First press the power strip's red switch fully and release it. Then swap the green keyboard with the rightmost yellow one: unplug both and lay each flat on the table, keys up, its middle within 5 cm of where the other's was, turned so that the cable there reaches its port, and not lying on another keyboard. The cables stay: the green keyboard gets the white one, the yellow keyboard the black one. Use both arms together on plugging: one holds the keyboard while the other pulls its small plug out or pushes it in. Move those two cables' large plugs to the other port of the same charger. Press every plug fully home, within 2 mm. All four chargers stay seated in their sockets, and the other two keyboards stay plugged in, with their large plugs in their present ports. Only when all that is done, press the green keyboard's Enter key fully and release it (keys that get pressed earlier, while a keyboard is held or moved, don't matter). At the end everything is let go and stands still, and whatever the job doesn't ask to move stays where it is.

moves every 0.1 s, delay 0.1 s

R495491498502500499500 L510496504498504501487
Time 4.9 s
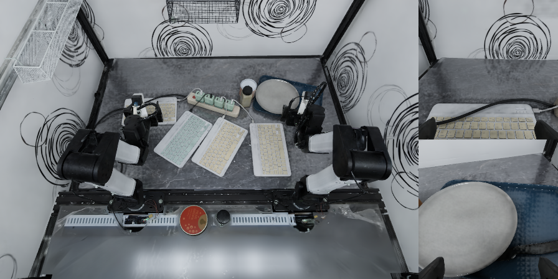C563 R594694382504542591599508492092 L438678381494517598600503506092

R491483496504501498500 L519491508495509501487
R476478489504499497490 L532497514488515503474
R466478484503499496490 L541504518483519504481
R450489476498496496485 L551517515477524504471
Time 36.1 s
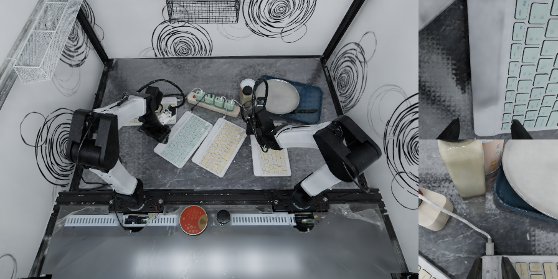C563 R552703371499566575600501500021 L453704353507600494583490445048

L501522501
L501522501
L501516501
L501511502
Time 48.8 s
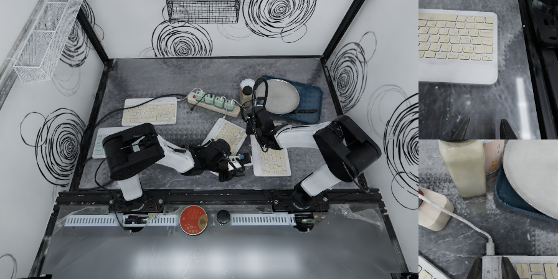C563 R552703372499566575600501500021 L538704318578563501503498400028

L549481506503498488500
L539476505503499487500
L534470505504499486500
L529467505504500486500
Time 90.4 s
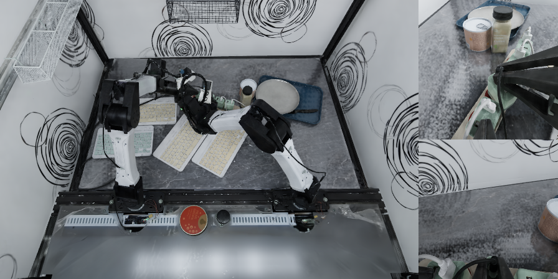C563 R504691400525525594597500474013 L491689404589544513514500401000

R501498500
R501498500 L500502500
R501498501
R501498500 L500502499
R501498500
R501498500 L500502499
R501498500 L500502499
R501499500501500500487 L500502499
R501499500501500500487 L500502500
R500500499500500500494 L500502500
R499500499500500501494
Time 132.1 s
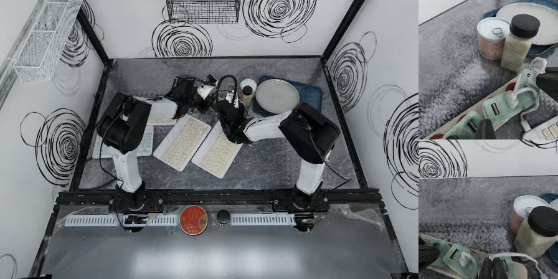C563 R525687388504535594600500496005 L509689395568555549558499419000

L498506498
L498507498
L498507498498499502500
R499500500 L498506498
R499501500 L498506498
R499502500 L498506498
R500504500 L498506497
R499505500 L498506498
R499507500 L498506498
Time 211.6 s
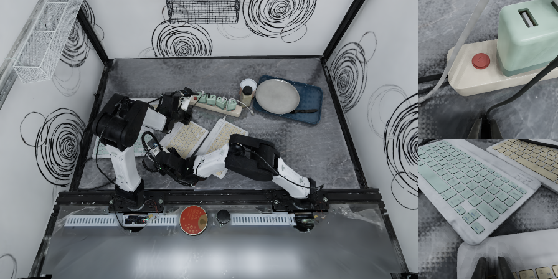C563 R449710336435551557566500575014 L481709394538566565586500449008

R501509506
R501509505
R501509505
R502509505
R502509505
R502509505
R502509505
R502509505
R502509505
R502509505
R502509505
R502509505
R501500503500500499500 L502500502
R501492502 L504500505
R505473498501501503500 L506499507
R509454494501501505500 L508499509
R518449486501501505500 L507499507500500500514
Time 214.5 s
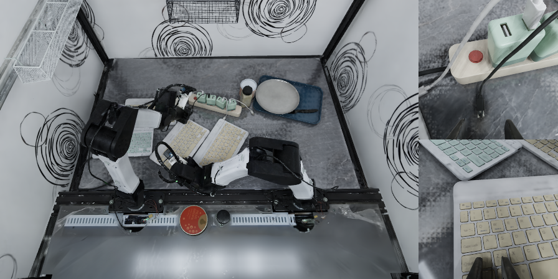C563 R469710325443561555566493575021 L479703389540572557585495447036

R483462499501499513500 L481499478490504501500
R483464502501500513500 L488495487495503500500
R485471503501501511500 L496490495500503499500
R487479503501501509500 L501484502505503498500
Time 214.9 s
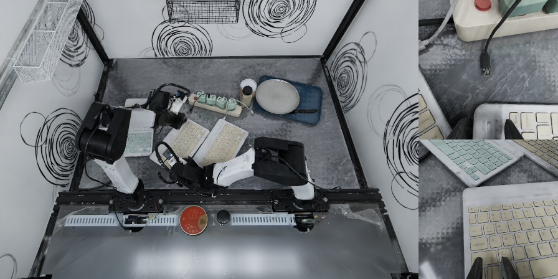C563 R468705323440558554565496576021 L472707381538581544584489447036

R490487503501501507500 L503481507507502497500
R493491502501500505500 L503480509508502497500
R496495502 L503479510509502497500
R498498502 L502481509508501497500
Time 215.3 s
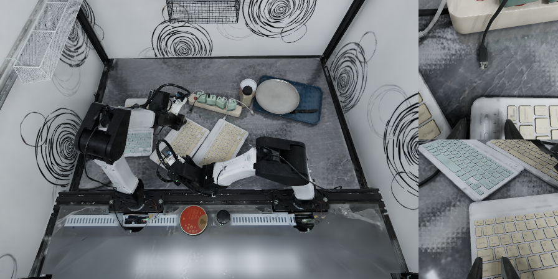C563 R465701324436554555565500576021 L472707380539582543583489446036

L502487508506501498500
L501493506504500499500
R501502500 L501498504
R501502500 L500499502
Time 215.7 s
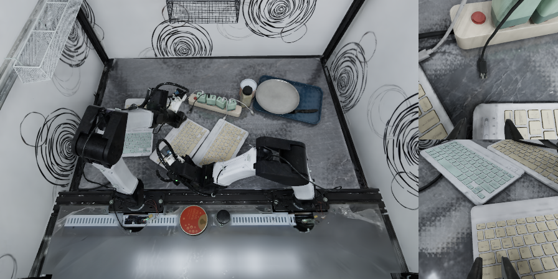C563 R464700324435553555565501576021 L473703382541578547583490445036

R501502500
R501502500
R501502500
R501502500
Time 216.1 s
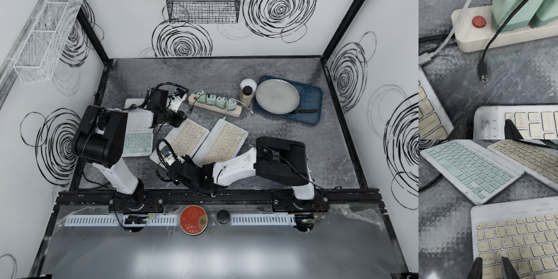C563 R464700324435553555565501576021 L473703382541578548583490445036

R501502500
R501502500 L502503504502499499500
R501502500 L503505508503499499500
R501502500 L503509508503498499500
R501502499 L503514506
R501502500 L501522499497498501500
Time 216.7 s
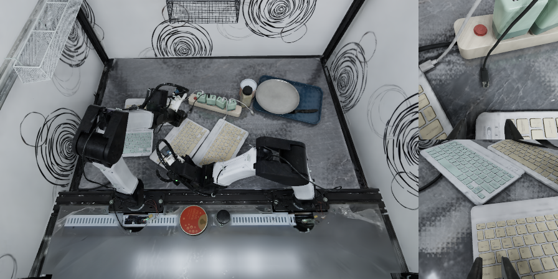C563 R464700324435553555565501576021 L474703384542575551583492444036

R501502500 L500526495494498501500
R501502500 L499521495495498501500
R501502499 L499516496496498501500
L500510498497499501489
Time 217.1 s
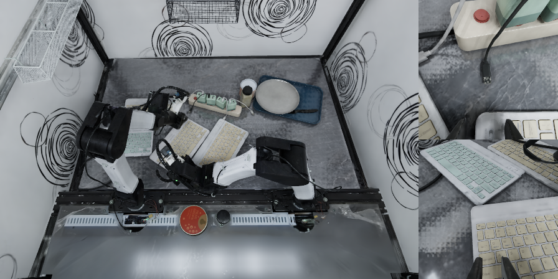C563 R464700324435553555565500576021 L473707383541577549583491445036

L500508499498499500489
L500508499497499500493
R501502500 L501508499
L501508498
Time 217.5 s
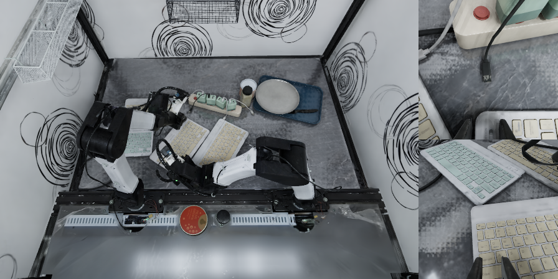C563 R464700324435553555565500576021 L473708383541577549583491445026

L500506499
L500506499498499501488
L499506498498499501488
L499506497498499502493
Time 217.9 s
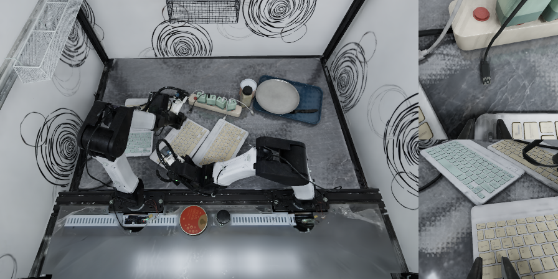C563 R464700324435553555565500576021 L474708384542576550583490446018

L499506495497500502500
L500506495497500501500
L500506495497501501500
L500506495497500501500
L500506495497500501500
L501503497497500501500
L502501499497501501500
L503500502497499501500
L504500503498498501500
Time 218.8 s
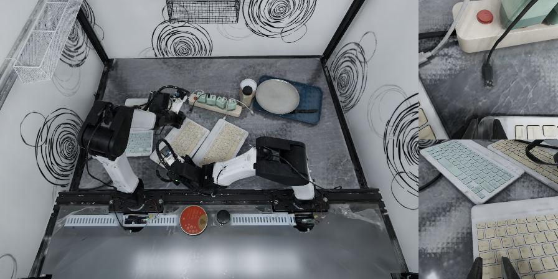C563 R464700324435553555565500576021 L474708385541576550584490446015

L504500505498496501500
L504500506499496501500
L504499507499495501500
L504499507499495500500
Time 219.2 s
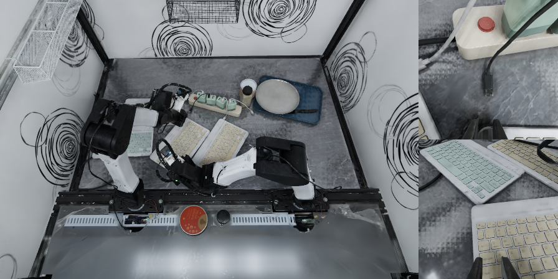C563 R464700324435553555565500576021 L475708387539577550585490449015

L501500503499498500500
L499500500500501500500
L497499498
L498499497
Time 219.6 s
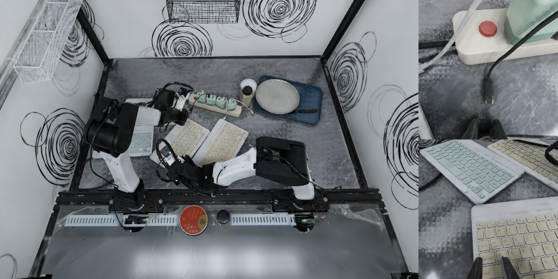C563 R464700324435553555565500576021 L476708388538578550586490451015

L499499497
L499499497
L499499497
L499499497
L499499497
L499499497
L499499497
L499499497
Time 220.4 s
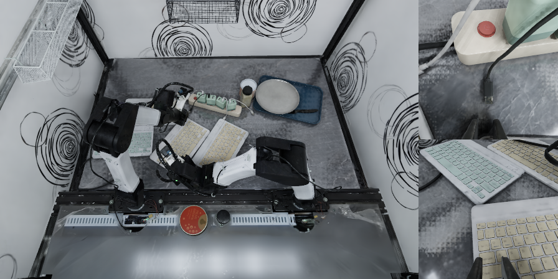C563 R464700324435553555565500576021 L476708388538577550586490450015

L499499498
L499499498
L499499498
L499499498
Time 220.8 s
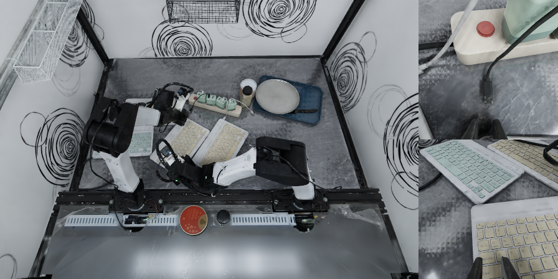C563 R464700324435553555565500576021 L476708388539577550586490449015

L499500498
hold
hold
hold
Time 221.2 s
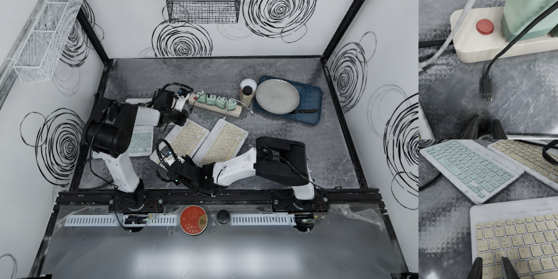C563 R464700324435553555565500576021 L476708387539577550586490449015

R512491502502507501500 L500495501
R524481504504514503500 L501491502
R529488499501515502500 L499476500501501504508
R527490492499513502500 L497462501503503507508
R515488494498509504500 L492460493499505512514
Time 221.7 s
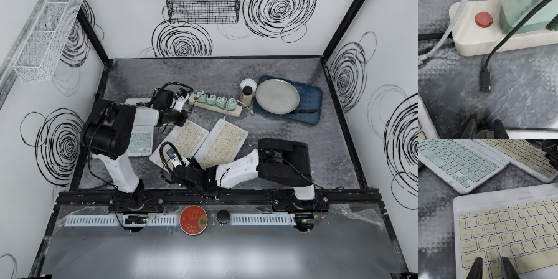C563 R471702323442554561571497570021 L475707385537580547586490449019

R509490498499507503500 L488462490496506515510
R504488501499505504500 L483477479487505516512
R501486501500504504500 L478491467479504516507
R500485500500502504500 L474497458473503516510
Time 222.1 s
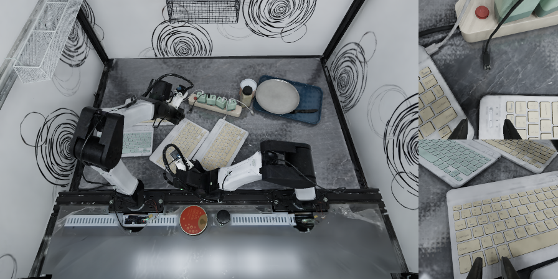C563 R474703322446555564575497566021 L471699379528589537584496446035

R499485500500502504500 L472495453471503515506
R498486500500501504500 L470492456474502514509
R498490500501501503500 L470492458476502513506
R499495500 L474497464483502510505
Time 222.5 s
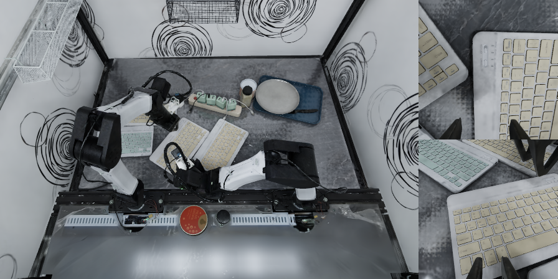C563 R474700322445554565576499565021 L462699364516598508583491445046

L478499471490502507500
L482505478495501504500
L485510481497501503500
L491507493
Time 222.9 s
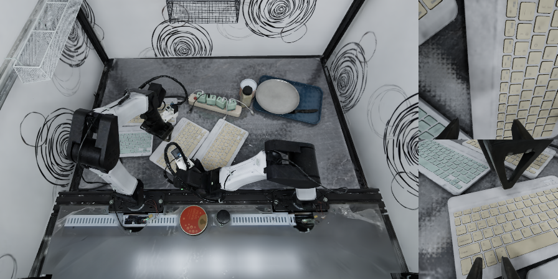C563 R474699322446553565576499565021 L455701352509599492583488446049

L496502503503501501500
L499497511505501501500
L500497512506501500500
L500497512506500500500
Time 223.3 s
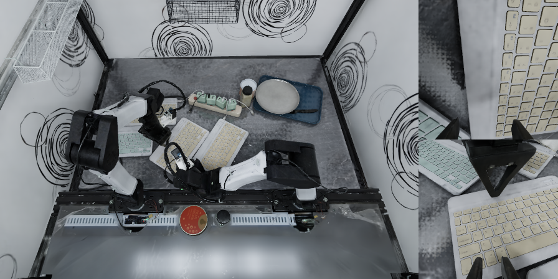C563 R474699322446553565576499565021 L454703349508599488583487446049

L500497512506500500500
L500497511505500500500
L500498509504500500500
L501498507
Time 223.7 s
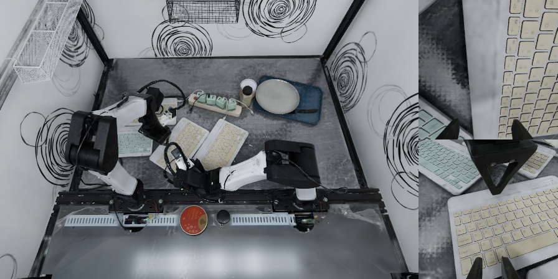C563 R474699322446553565576499565021 L454702350508599491583489445049

L501498506
L501498504
L501498503
L501498503
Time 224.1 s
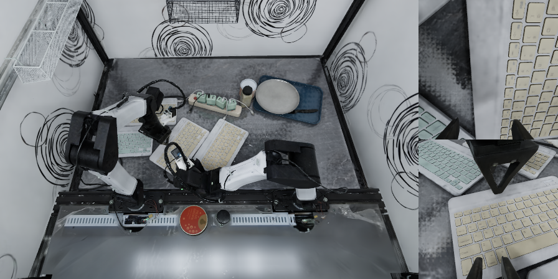C563 R474699322445553565576499565021 L454702351507599492583490445049

L501498502
L501499502
hold
hold
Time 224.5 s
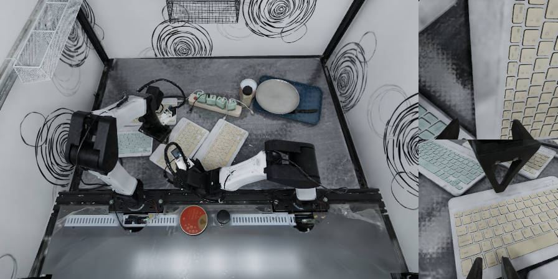C563 R474699322445553565576499565021 L454702352508599493583490445049

hold
L500506498
L499512497
L499516496499500501500
L498520492497500501500
L498522491496500501500
L498524491496500501500
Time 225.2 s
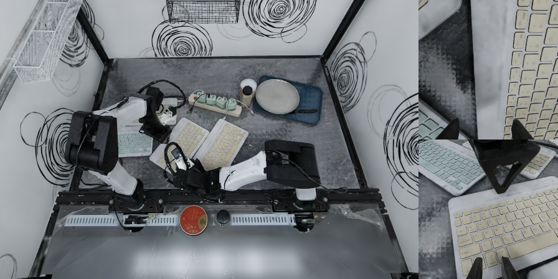C563 R474699322445553565576499565021 L454703353508600496583491445049

L498524492496500501500
L498524492496500501500
L499519493497500501500
L498515492496500501500
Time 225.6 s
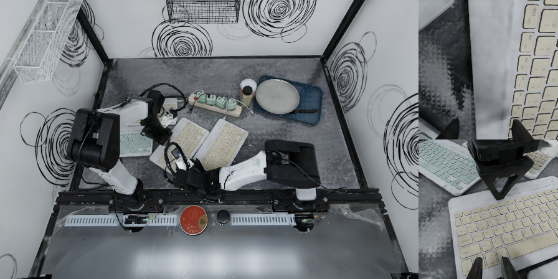C563 R474699322445553565576499565021 L454708353508600495583491445049

L498512492496500501500
L498511491496500501500
L498511491496500501488
L498511490496500501488
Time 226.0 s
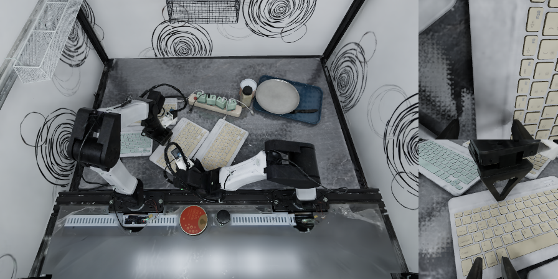C563 R474699322445553565576499565021 L454708353508600496583491445047

L498509491496500501493
L499505494497500501500
L499504495
L499504495
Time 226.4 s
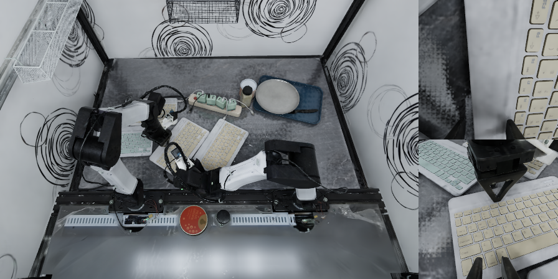C563 R474699322445553565576499565021 L454710352508600494583490445038

L499504495498500501488
L499504495498500501487
L498504496498500501492
L497504497
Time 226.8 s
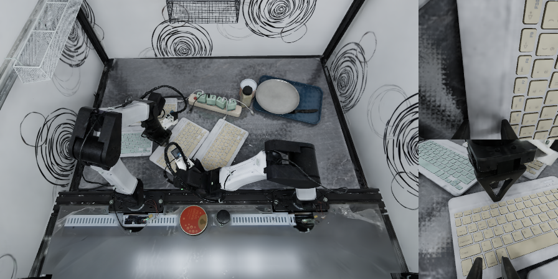C563 R474699322445553565576499565021 L454710351509599494583489445029

L497504497
L497504497
L497504497499500502486
L497504497499500502486
L498504496498500502488
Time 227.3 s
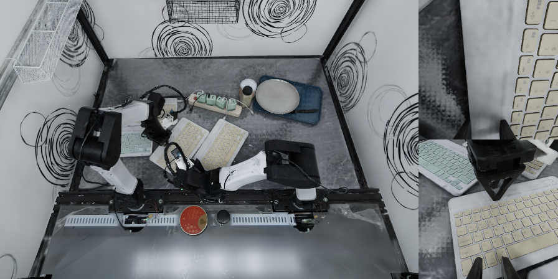C563 R474699322445553565576499565021 L454710352509599494583489445027

L497504496498500502488
L498504496498500502488
L498504496
L498504496
L497500496
L497496496
L497496496
L498497496
L498497496
L498497496
L497497496
L497497496
L497497496
L498497496
L497497497
L497497497
L498498498
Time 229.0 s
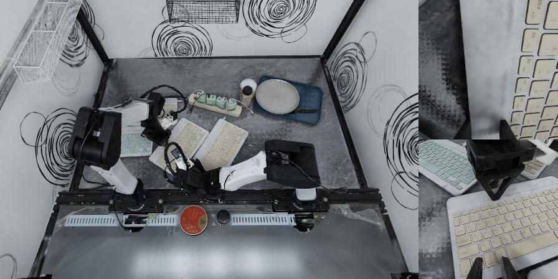C563 R474699322445553565576499565021 L454709351508599493583489445026

hold
hold
hold
L502499504500499500490
L505498507500498500490
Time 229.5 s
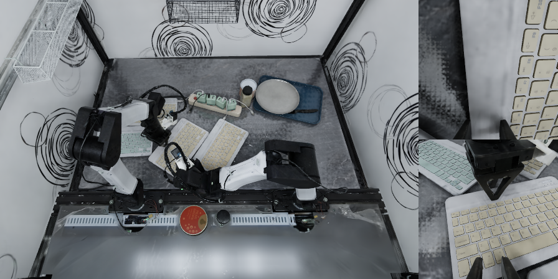C563 R474699322445553565576499565021 L454709351508599492583489445026

L508499510
L510500514501497499490
L512502517502497498490
L513503519503496497490
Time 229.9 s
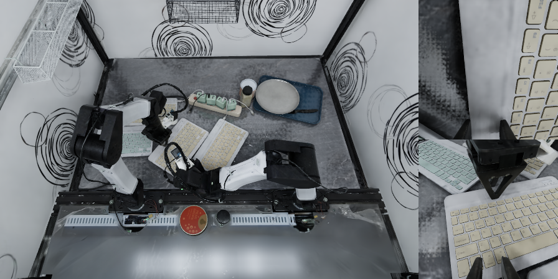C563 R474699322445553565576499565021 L454708351505599489583489446026

L514503519504496497490
L514503520504496496490
L513504518504497496490
L511506517505497496490
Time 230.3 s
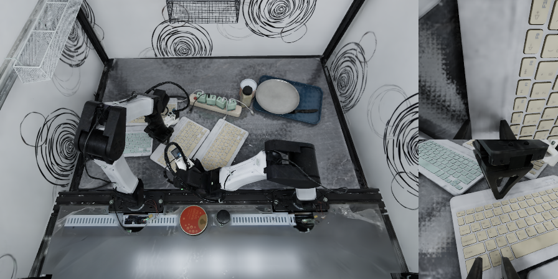C563 R474699322445553565576499565021 L455709353504599487584490447026

L510505515505497496490
L510504514505497496490
L510504514505497496490
L510504515505498496490
L510504515505498496490
L510503515506498496490
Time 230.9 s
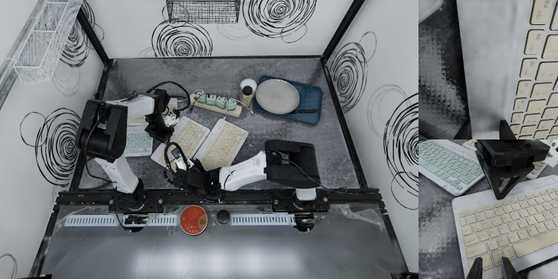C563 R474699322445553565576499565021 L455710353504599487584490447026

L509502514506498496490
L508502513505498496490
L508502513505498496490
L508502512505498496490
L507502512505499496490
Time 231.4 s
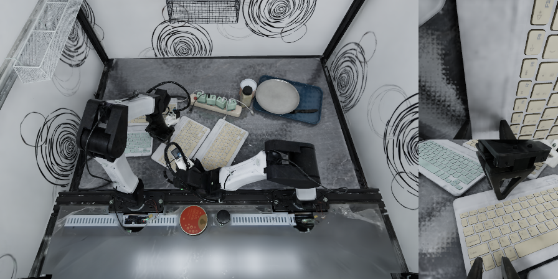C563 R474699322445553565576499565021 L456710353504599487585490448026

L506502511505499497490
L506502511505500497490
L506502510505500497490
L506502510505500497490
L506502511505500497490
L506502511505500497490
L506502510505500497490
L506502510505500497490
L506502511505500497490
L506502510505500497490
L506500510504500497490
L506498509504500497490
L506497511504500497490
L506496511504500497490
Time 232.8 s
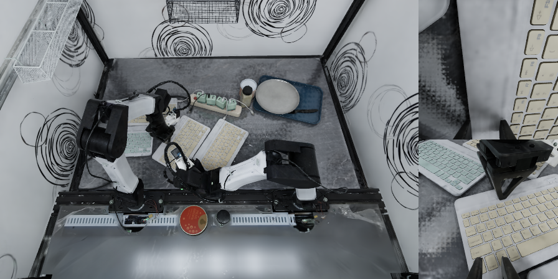C563 R474699322445553565576499565021 L456710354504599488586490449026

L506496512504501497490
L507496512503502497490
L506496511503502498490
L506497510502503498490
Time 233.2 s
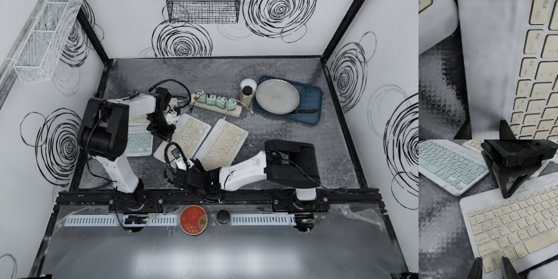C563 R474699322445553565576499565021 L457710356506599489587490451026

L504497506502503498490
L503496504501503498490
L502497502501503498490
L502496502501503498490
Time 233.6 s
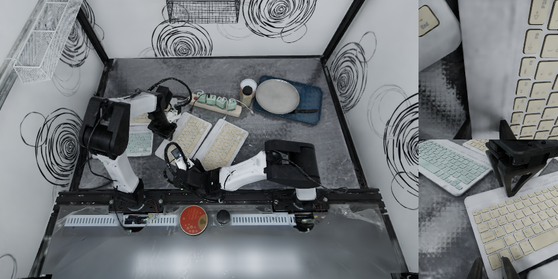C563 R474699322445553565576499565021 L458710358506599490587490451026

L502496502501503498490
L502497502501503498490
L502497502501503499490
L502497502501503499490
L502497502501503499490
L501497500
L499498498
L499498496
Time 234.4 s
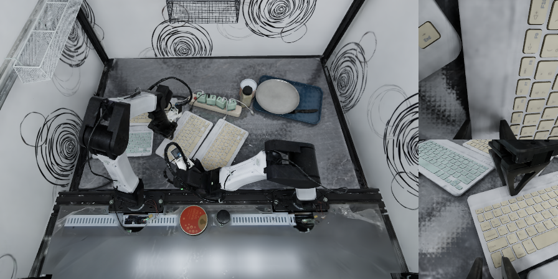C563 R474699322445553565576499565021 L459709359508599492586489450026

L499498497
L498498497
L498498497
L498499497
